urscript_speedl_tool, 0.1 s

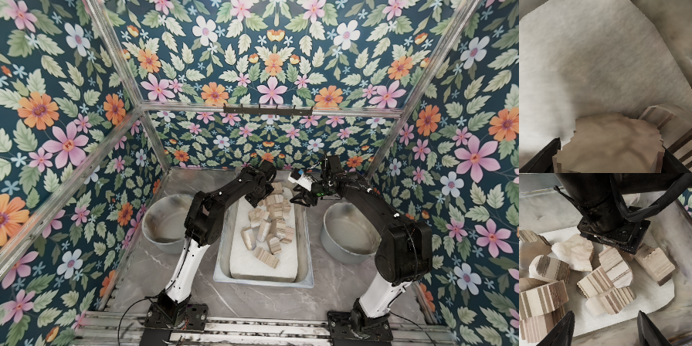R 150 651 501, -69 67 25, 33 -2 94, 53. L 16 781 581, 10 94 32, 72 -29 64, 76. Camera 865, 1 72 69, 100 -1 0

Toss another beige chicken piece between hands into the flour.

speedl(in_tool([0.000, 0.000, 0.000, 0.00, 0.00, 0.00]), a=5) # right
rq_move(106) # right
speedl(in_tool([-0.002, 0.004, 0.000, 0.00, 0.00, 0.00]), a=5) # left
rq_move(47) # left
